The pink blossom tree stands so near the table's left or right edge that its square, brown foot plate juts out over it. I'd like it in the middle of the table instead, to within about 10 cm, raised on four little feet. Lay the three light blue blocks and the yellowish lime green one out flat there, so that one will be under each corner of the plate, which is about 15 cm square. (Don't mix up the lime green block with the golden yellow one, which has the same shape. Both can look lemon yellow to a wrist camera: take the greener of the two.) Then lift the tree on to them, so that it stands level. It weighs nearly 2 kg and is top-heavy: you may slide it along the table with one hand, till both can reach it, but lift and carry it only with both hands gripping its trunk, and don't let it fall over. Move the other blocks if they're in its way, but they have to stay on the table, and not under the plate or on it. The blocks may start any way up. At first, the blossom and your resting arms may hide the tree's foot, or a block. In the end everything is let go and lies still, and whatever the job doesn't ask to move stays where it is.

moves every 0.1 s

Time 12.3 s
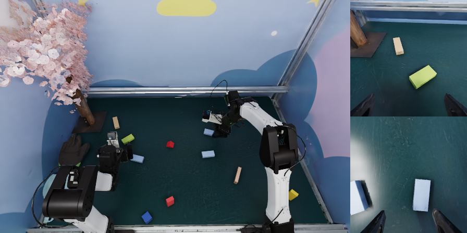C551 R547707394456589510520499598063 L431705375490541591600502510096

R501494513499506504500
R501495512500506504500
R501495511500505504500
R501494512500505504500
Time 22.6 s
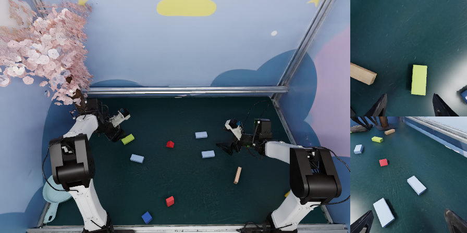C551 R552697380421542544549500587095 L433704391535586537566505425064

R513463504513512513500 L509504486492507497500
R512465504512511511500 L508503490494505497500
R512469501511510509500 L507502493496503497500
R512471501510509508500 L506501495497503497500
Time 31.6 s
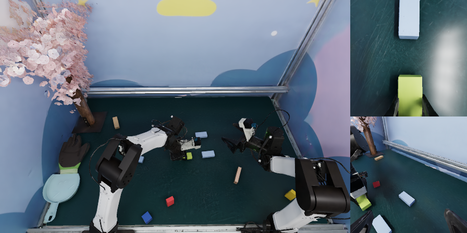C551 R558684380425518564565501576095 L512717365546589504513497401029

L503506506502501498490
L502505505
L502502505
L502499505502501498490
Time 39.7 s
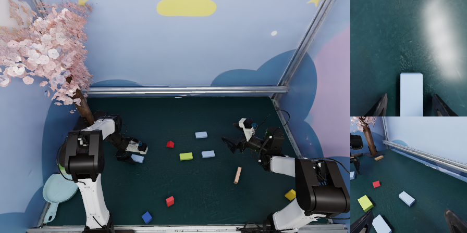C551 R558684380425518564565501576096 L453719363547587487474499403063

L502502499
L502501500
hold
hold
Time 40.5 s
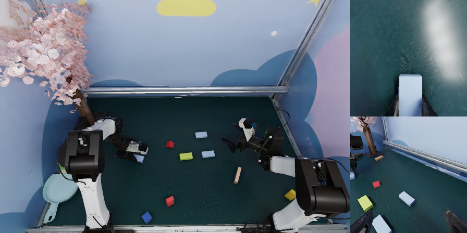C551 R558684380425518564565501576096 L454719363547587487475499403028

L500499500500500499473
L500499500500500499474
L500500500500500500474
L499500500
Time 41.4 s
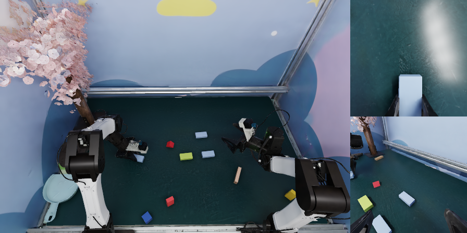C551 R558684380425518564565501576096 L454716363548587485476496403028

L519452514503493500490
L531460519503492500490
L537469521502491500490
L538476523501491500490
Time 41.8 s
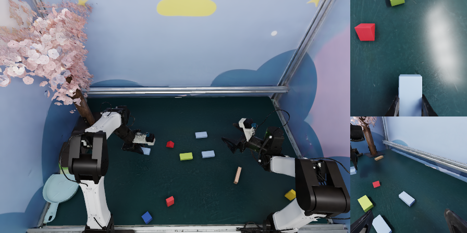C551 R558684380425518564565501576096 L464708368548587489480498402028

L537482526501490500490
L537488528500489500490
L537494528500489500490
L526495522501491500490
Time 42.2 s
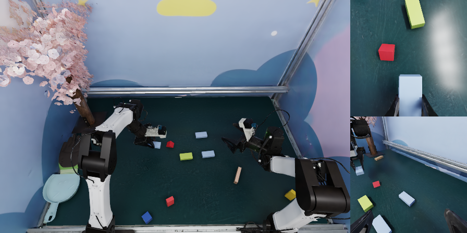C551 R558684380425518564565501576096 L476706374548587491487497401028

L527493524502491499490
L529492527503491499490
L536492533503491499490
L528493526503493500490
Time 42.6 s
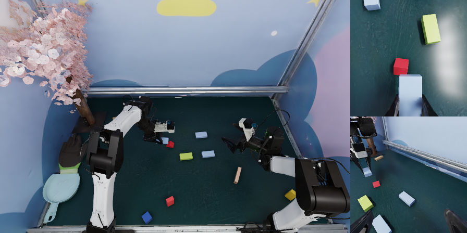C551 R558684380425518564565501576096 L485706381549587493493496400028

L529494524503493500490
L529494526503492500490
L535494532504491501490
L526495525504492501490
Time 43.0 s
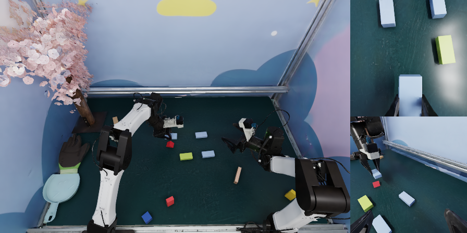C551 R558684380425518564565501576096 L496706387550586496499496400028

L526499523503492502490
L525501524503490502490
L524501528504491502490
L518509523504491502490
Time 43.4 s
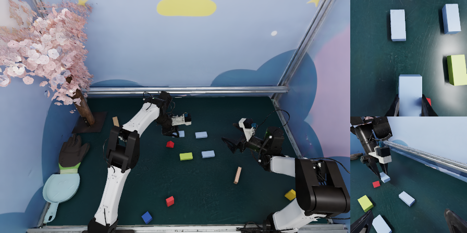C551 R558684380425518564565501576096 L504708391550587498505495400028

L512513518504492502490
L506512516504493502490
L503513515505494501490
L501515513505496501490
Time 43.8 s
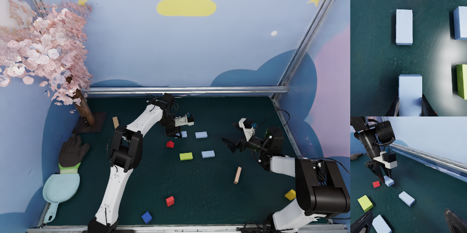C551 R558684380425518564565501576096 L506712393550587499510494401028

L500514511505497502490
L501509512506498501490
L501508513506498501490
L501506511505498501490
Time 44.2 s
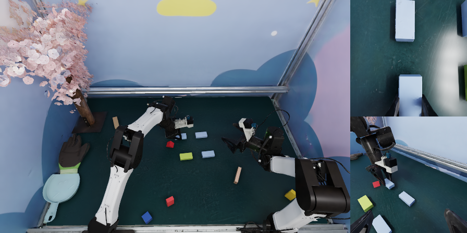C551 R558684380425518564565501576096 L506716393550587500511494401028

L501507511505498501490
L501508510505499501490
L500508510505499502490
L500506510505499502490
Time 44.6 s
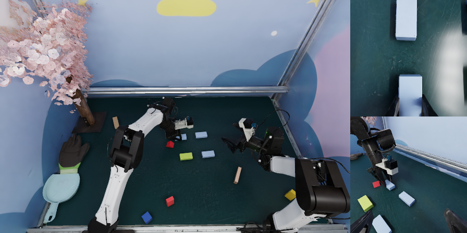C551 R558684380425518564565501576096 L506718393550587500511494401028

L500503510505499502490
L500501509505499501490
L500501509505499501490
L500501509505499502490
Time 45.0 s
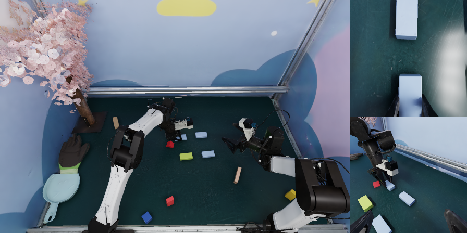C551 R558684380425518564565501576096 L506719393549587501511494401028

L500499509505499501490
L500499508504499501490
L501499506503499501490
L500499503
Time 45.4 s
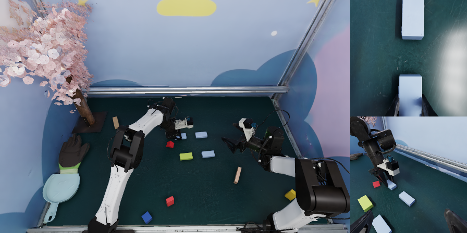C551 R558684380425518564565501576096 L506719395549587504512498401028

L501499502
hold
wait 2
L500498500500500500520
L500499500500500500520
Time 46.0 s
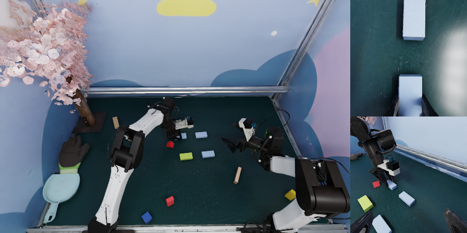C551 R558684380425518564565501576096 L506719395548588505512499401037

L500499500500500500517
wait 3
L499493500
L497488500
L491479501501495499500
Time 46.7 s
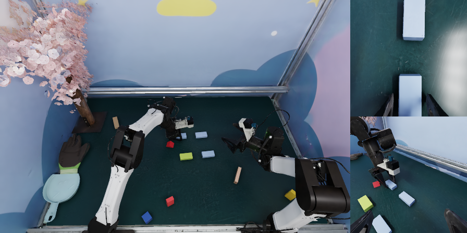C551 R558684380425518564565501576096 L506718395548588504512498401046

L484471502501491499500
L474470504503483498513
L465467510506478497513
L458470516508474496507
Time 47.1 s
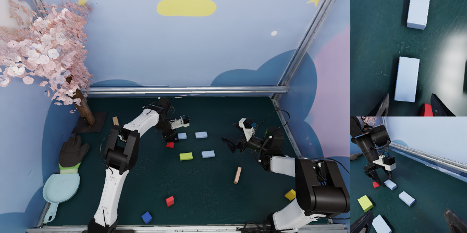C551 R558684380425518564565501576096 L499715393546588509527496404058

L456474522510472496500
L457480523510472496500
L458482522510472496500
L459481523511472496500
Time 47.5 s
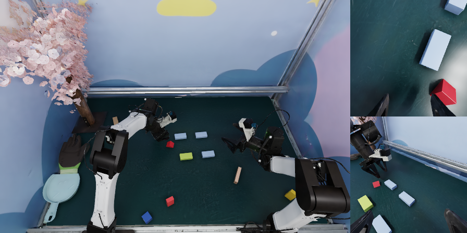C551 R558684380425518564565501576096 L486714396543587523549499413059

L458479523511471496500
L457477523512471496500
L455476523512471496500
L455477522511471497500
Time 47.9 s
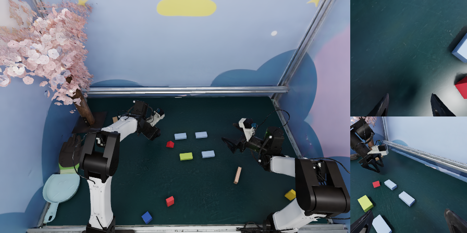C551 R558684380425518564565501576096 L473713399535586538571501430059

L454478522511471497500
L454479521511471497500
L453479519511471497500
L452478519511471498500
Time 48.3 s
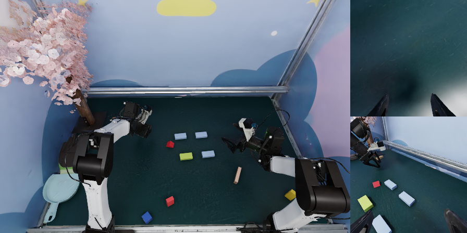C551 R558684380425518564565501576096 L458713403522583551589503455059

L452478519511471498500
L451477518511471498500
L450478517511470498500
L450478515511470498500
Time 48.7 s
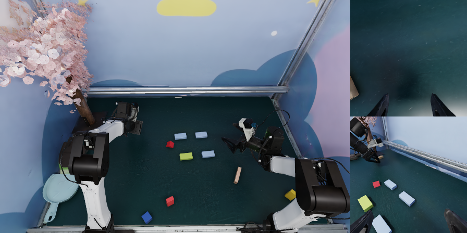C551 R558684380425518564565501576096 L445712407508581559598504482059

L450478515511470498500
L451479514511471499500
L454479513510473499500
L462481511509478500500
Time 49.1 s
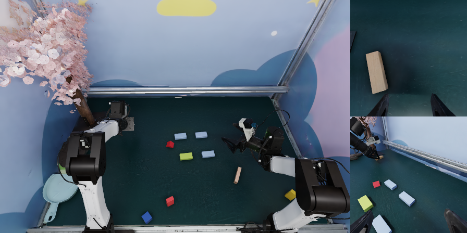C551 R558684380425518564565501576096 L434710409495578562600503505059

L467482511509481500500
L472482512509484500500
L474482513508486500500
L476484512508488501500
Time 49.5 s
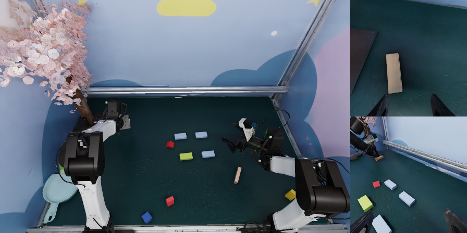C551 R558684380425518564565501576096 L426708410485576563598501522059

L478487510506489501500
L482492508505491501500
L483493508504492501500
L482494507504492501500
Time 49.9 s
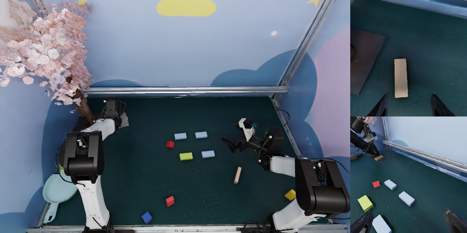C551 R558684380425518564565501576096 L423707412481575564596500528059

L481494506504491501500
L483494505504493501500
L487494505503494501500
L490494505503496502500
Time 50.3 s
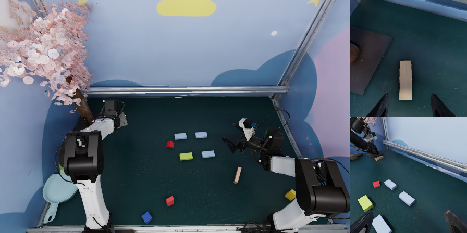C551 R558684380425518564565501576096 L421707412478574563595500532059

L491494505503497502500
L491495503503497502500
L492495503503497502500
L493495503503498501500
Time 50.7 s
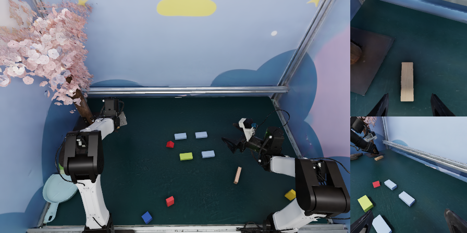C551 R558684380425518564565501576096 L420706412477574564594500534059

L494496503
L496497503
L499498502
hold
